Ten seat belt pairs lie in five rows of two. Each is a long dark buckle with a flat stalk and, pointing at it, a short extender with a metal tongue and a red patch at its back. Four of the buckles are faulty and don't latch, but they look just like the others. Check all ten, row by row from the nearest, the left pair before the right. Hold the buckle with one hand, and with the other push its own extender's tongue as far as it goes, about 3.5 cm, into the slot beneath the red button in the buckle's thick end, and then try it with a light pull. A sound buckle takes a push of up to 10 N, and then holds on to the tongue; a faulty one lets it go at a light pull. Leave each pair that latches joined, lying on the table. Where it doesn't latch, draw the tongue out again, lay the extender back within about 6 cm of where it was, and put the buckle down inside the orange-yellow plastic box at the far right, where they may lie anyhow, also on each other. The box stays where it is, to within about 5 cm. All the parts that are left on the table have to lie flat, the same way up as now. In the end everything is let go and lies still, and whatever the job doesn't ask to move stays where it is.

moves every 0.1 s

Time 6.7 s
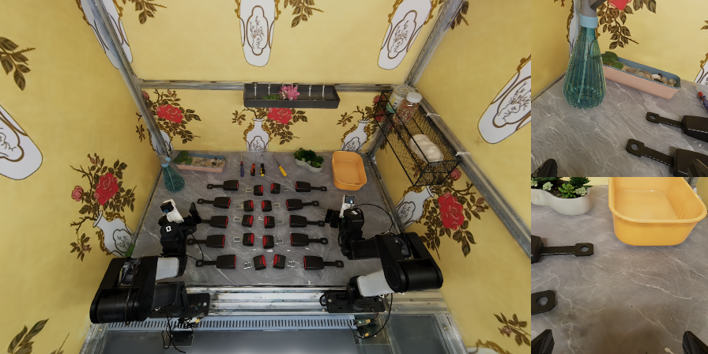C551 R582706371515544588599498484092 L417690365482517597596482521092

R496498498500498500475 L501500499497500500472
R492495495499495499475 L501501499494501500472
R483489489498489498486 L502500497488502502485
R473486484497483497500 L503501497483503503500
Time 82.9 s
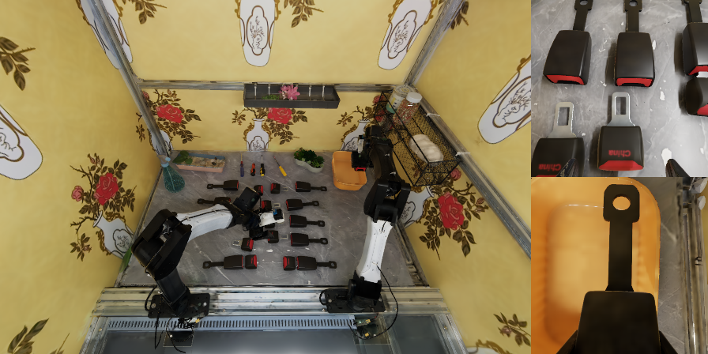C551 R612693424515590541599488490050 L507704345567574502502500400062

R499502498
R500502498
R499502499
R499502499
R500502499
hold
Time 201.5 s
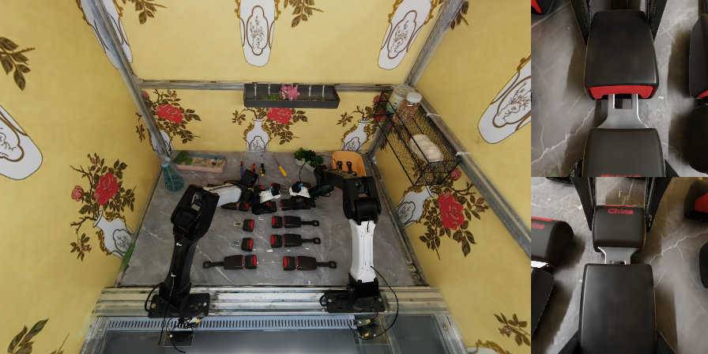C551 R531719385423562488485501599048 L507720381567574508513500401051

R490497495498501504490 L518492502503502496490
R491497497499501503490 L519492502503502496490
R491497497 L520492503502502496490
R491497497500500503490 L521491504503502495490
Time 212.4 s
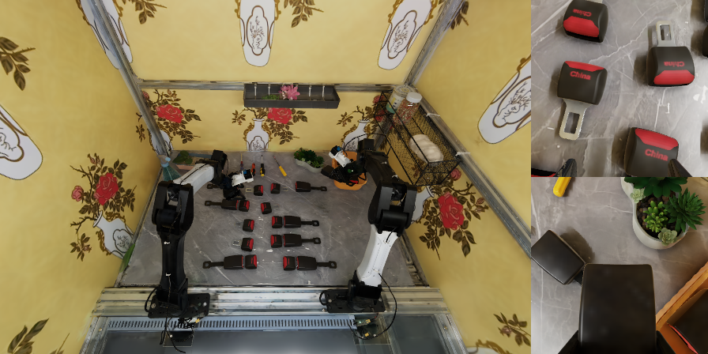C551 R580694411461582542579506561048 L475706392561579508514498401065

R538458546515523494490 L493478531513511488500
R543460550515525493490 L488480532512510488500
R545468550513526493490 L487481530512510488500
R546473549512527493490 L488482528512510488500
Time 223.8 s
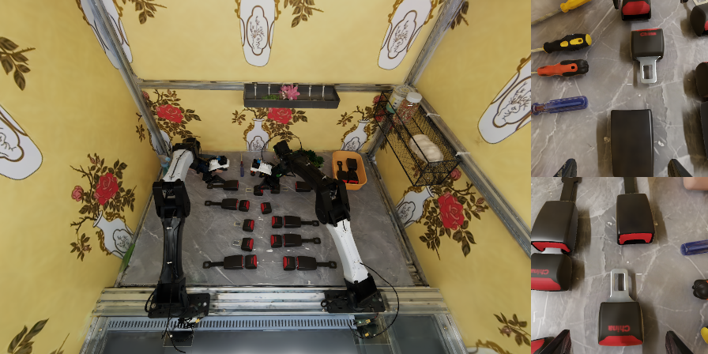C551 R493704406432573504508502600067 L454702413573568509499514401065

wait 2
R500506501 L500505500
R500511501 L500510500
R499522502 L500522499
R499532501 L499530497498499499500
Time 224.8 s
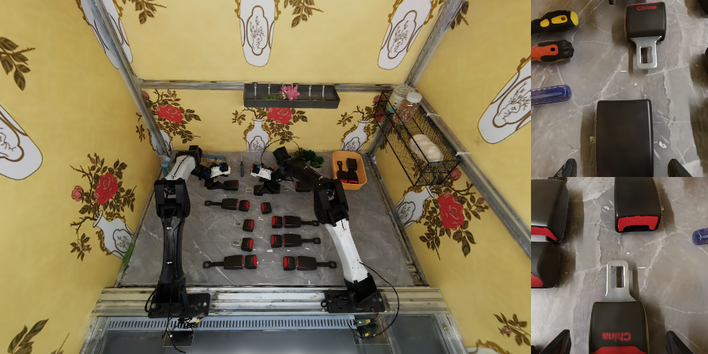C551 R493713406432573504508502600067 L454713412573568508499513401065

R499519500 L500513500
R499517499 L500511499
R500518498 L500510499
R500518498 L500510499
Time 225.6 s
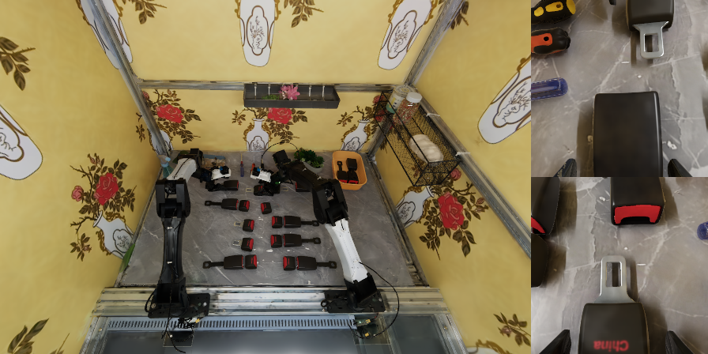C551 R493718407432573505508500600067 L454718413573568510499515401065

R501513497 L500508496
R501512497 L500506497
R501511497 L500505496
R501511497 L500505496
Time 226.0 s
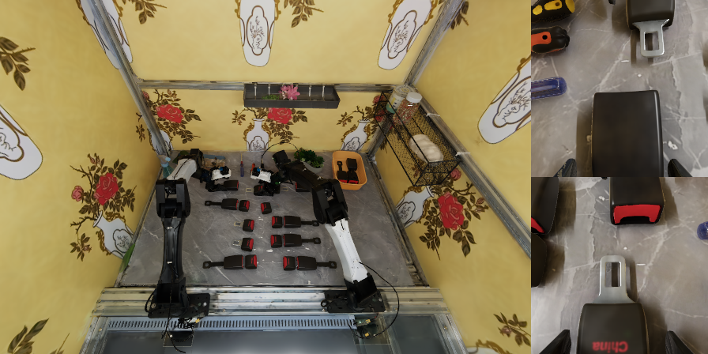C551 R493718407432573505508500600067 L454718413573568510499515401065

R501511496 L500505496
R501510497 L500504497
R501508498 L500502498
R500503500
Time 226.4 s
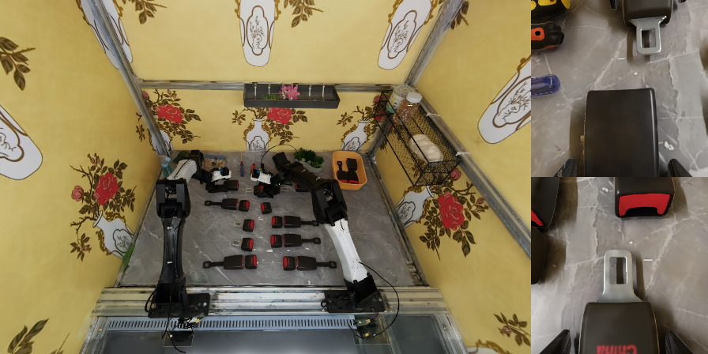C551 R493721406432573504507501600067 L454720412573568509499514401065

hold
hold
hold
hold
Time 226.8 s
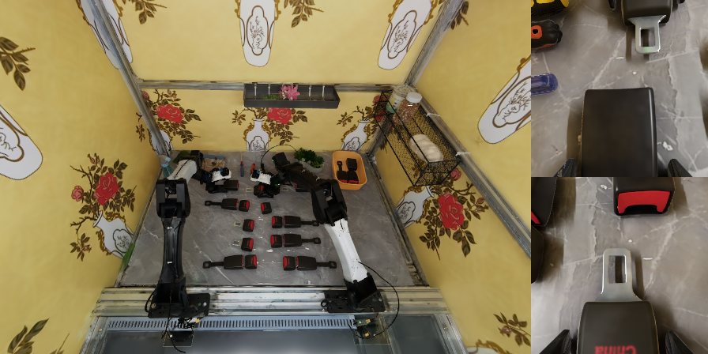C551 R493721406433574504508501600067 L454720412573568509499513401065

hold
hold
hold
R500499500500500501462 L500499501500500500465
R500498500500500501462 L500499501500500500465
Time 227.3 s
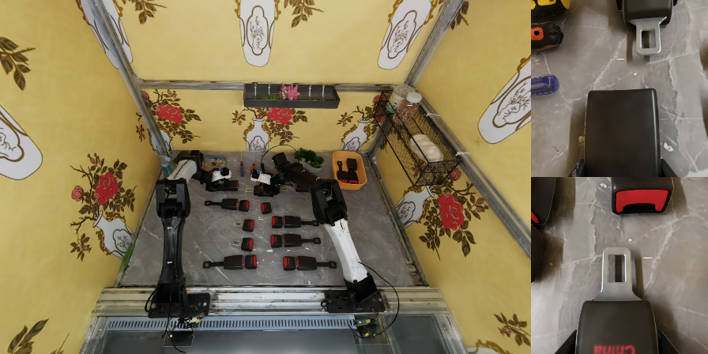C551 R493721406433574505508501600051 L454720412573567509499514401049

R500498500500500500479 L499499500500500500481
R500498500500500500479 L499499500500500500482
R500498500500500500479 L500499500500500500482
R499494501 L502495500500501500490
R498490503500501500490 L504492499500503500490
R496490506 L508491499500505501490
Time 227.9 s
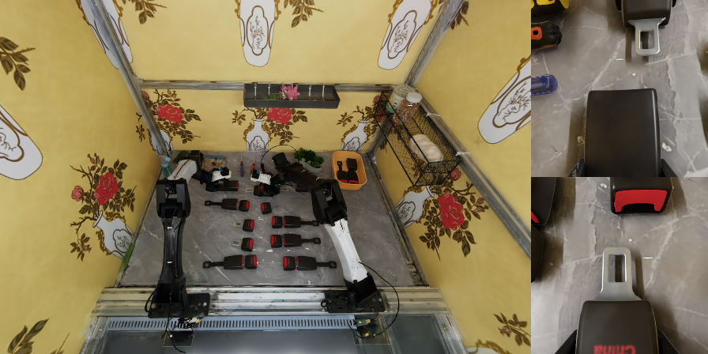C551 R493721406433574504508501600051 L454720412573568508499512401049

R494490508500502500490 L511490499501506501490
R493491510501503501490 L513490498502507501490
R494495508500503500490 L513491497502506500490
R495502506 L513494498502506500490
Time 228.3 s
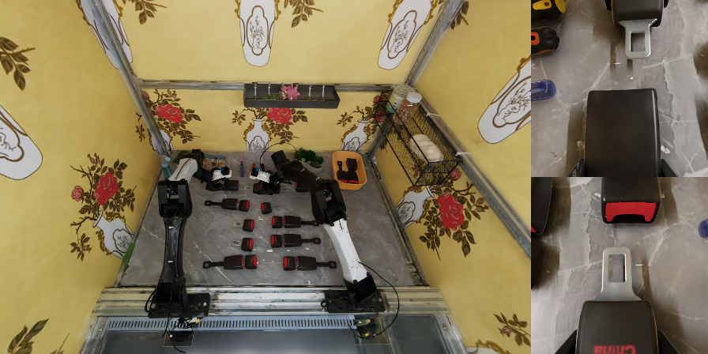C551 R492719407433574506509500600051 L455719411573568505496511401049

R496504506 L511498498502505500490
R496505505 L509499500503504500490
R497503505 L507497500503504500490
R496500505 L507497500503503500490
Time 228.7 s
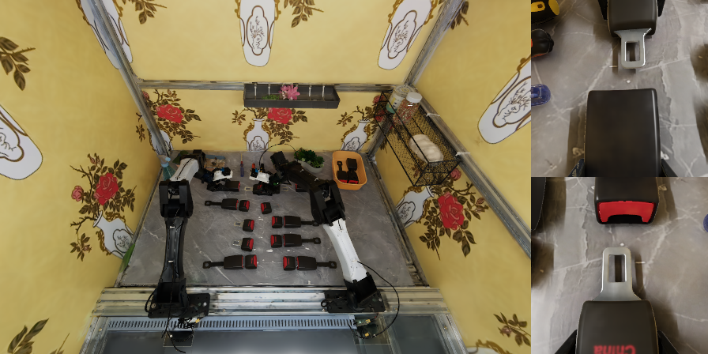C551 R492721408434575505510501600051 L456720411574568504495511401049

R496498505 L507497500503503500490
R496498505 L507497500503503500490
R496498505 L507497500503503500490
R496498505 L507497500503503500490
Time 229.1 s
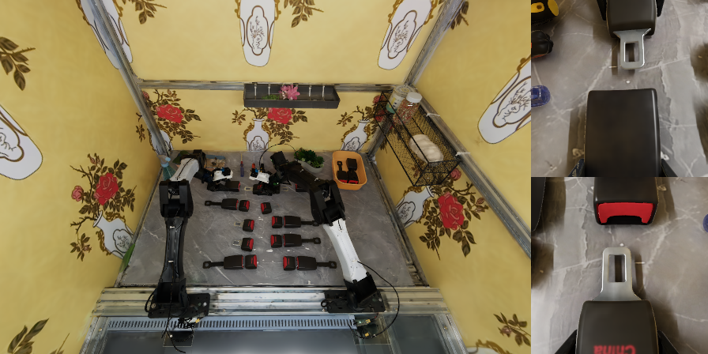C551 R492721408434575505510502599051 L456720411574568503494511401049

R496498505 L506497500502502500490
R497498504 L504497500
R499498503 L502497501
R500498502 L500497501
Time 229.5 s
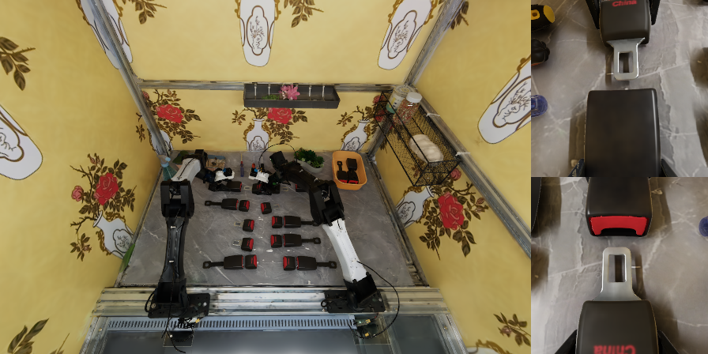C551 R491721408433574506510501599051 L458720411574568503492512401049

R500498502 L499497501
R500498501 L499497501
L499497501
L499498501
L499498501
L499498501
L499498500
L500498500
L500498500
R501501500 L501498500
L502498500
L504498500
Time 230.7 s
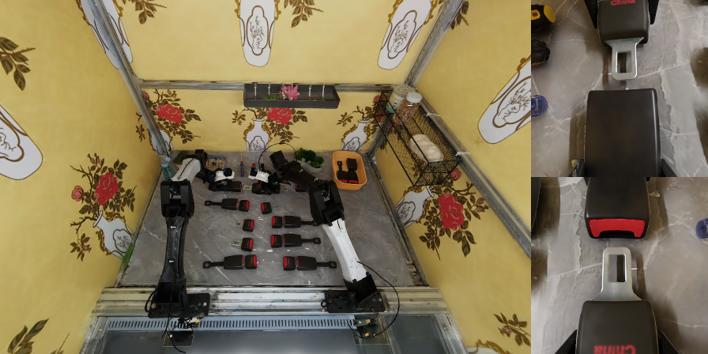C551 R491721409433574507510501599051 L458720411574568503492513401049

R501502500 L505498499
L506498499
L507498499500499501490
L509498499
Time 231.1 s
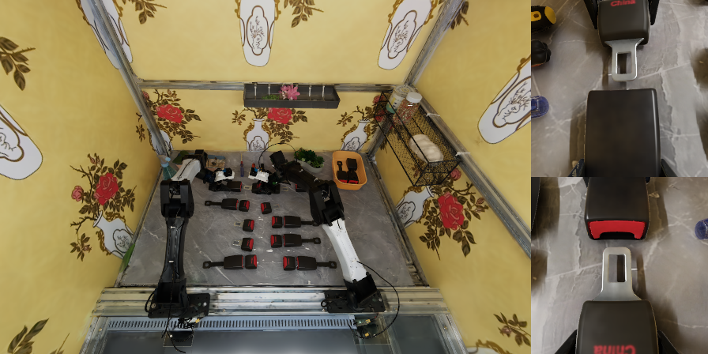C551 R491721409433574507510500599051 L458720411574567504493514401049

R500502499 L511498498
R500502499 L513498498
R500502499 L514498498
L515497498500499500490
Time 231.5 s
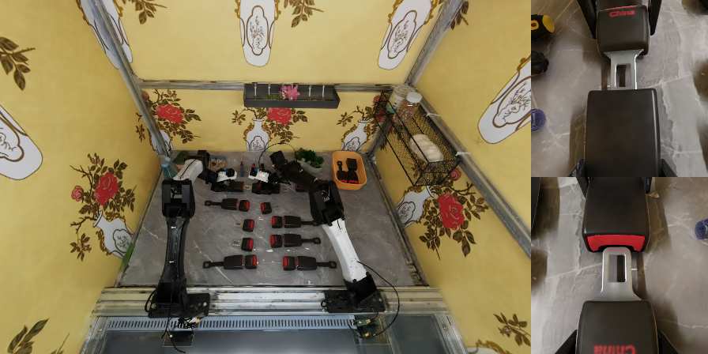C551 R491721409433574507510500599051 L461720411575567504493514401049

L515496498
R496499499500499502490 L516495498499500498490
R491497498501499504490 L517493499499500497490
R487494498501498505490 L515493499
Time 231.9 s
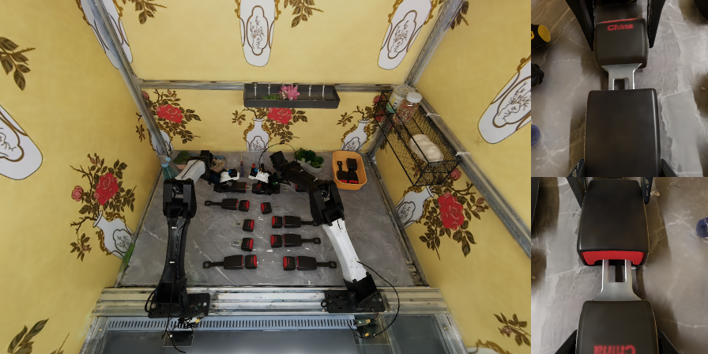C551 R491721409433574507511500599051 L464720410575566503493513401049

R483492499501498505490 L514494499
R481491498502497505490 L514494498
R481490498502497505490 L514493498
R478490498502497505490 L514493497
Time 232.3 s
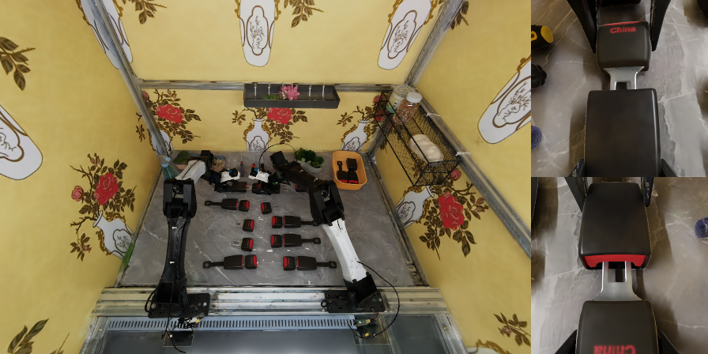C551 R491721409433574507511501599051 L465720410575566504494513401049

R476489499502497505490 L514493497500502497490
R473489499502497505490 L514493497500502497490
R475488498502497505490 L513493497500502497490
R478488497502497505490 L513493496500502497490
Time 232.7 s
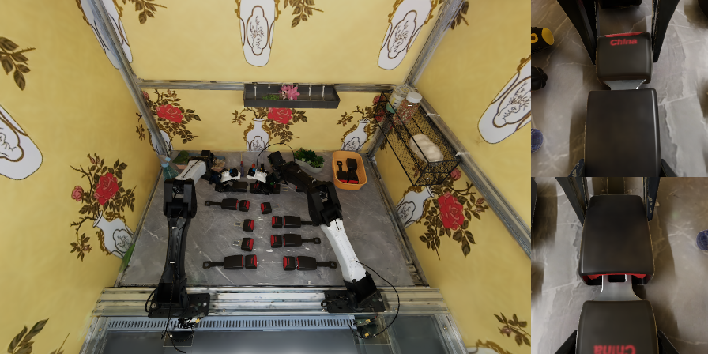C551 R488721409432573507511501599051 L465720410575566504494513401049

R482488497502497505490 L513493496500502497490
R482488497502497505490 L513493496500502497490
R483488498502497505490 L512493497500502497490
R483488498502497505490 L510493497
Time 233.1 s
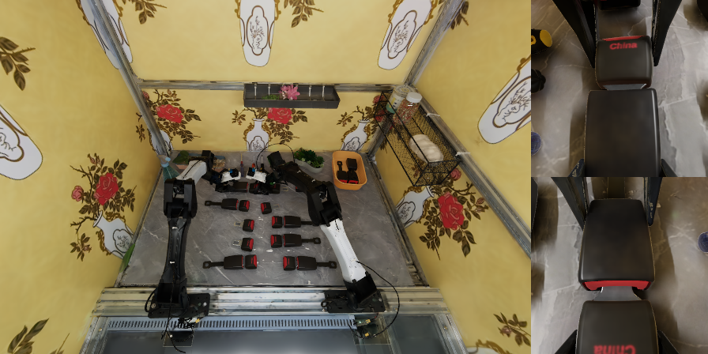C551 R488721409432573507511501599051 L466720410575566504494513401049

R483488498502497505490 L510493497
R484488498502497505490 L510493497
R484488498502497505490 L509493497
R484488499503497505490 L509493497
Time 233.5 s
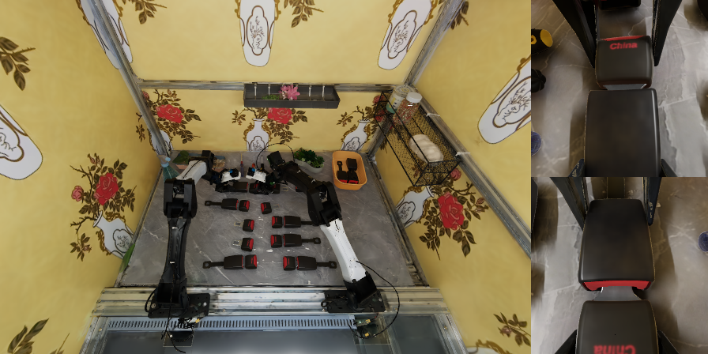C551 R488721409432573506511501599051 L466720410575566504494514401049

R485488499503497505490 L509493497
R485489499503497505490 L509493497
R485489499503497505490 L509493497
R485489499503497505490 L509493497
R485489499503497505490 L509493497
R485488499503497505490 L509493497
R485488499503497505490 L509493497
R485489499503497505490 L509493497
R485489499503497505490 L509493497
R492492500502498503490 L503496499499501499490
R497494500502499502490 L499497500500500500490
R501496501501500501490 L496498501500499501490
R502497501 L495498501
R505498501501501500490 L493499502500499502490
R508499502500502499490 L491500502500499503490
R511501502 L488501503500498503490
R513502502499503498490 L486502504500498504490
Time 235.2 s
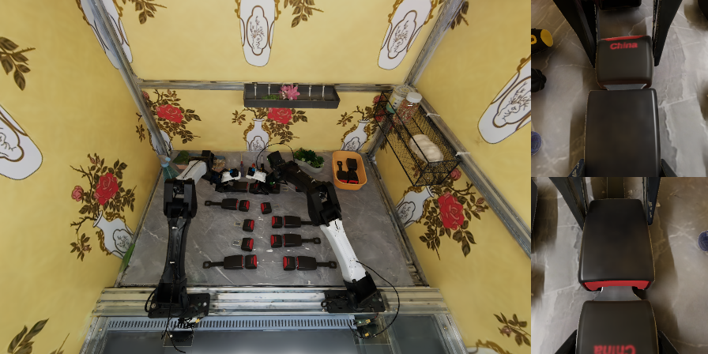C551 R488721409432573506511502599051 L466720410575566504494514401049

R516503502499503497490 L484502504500498504490
R517504502499504497490 L483503504500497505490
R517504502499504496490 L483503504500497505490
R517504502499504496490 L483503504500497505490
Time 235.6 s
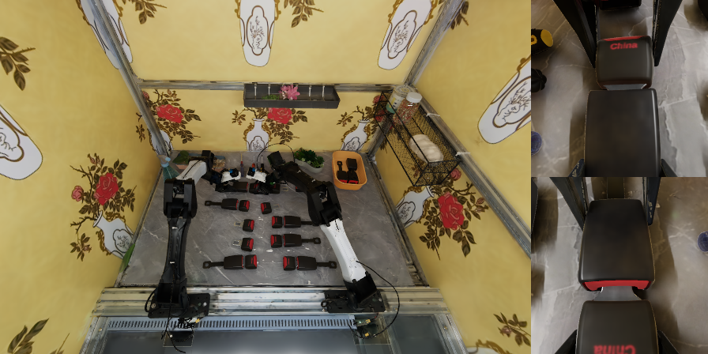C551 R488721409432573507511502599051 L466720410575566504494513401049

R517504502498504496490 L483503504500497505490
R517504502498504496490 L483503504500497505490
R517504502498504496490 L484503504500497505490
R517504502498504496490 L485503504500498504490
R517504502498503496490 L488503503500498504490
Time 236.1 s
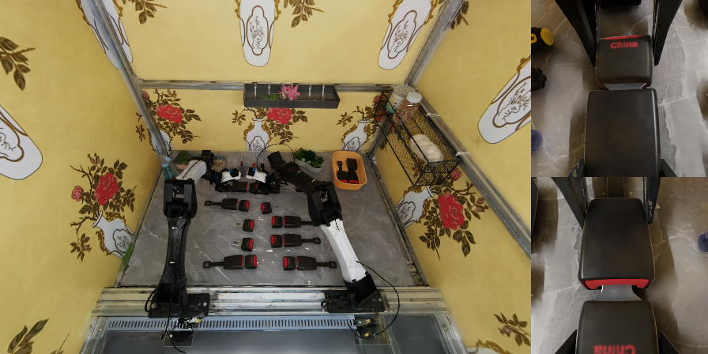C551 R487721409431572507511501599051 L465720410574567504494513401049

R515504500498503496490 L489503503500498503490
R515504500498503495490 L490504503
R514504501497503495490 L490504503
R513503502498503495490 L490504504
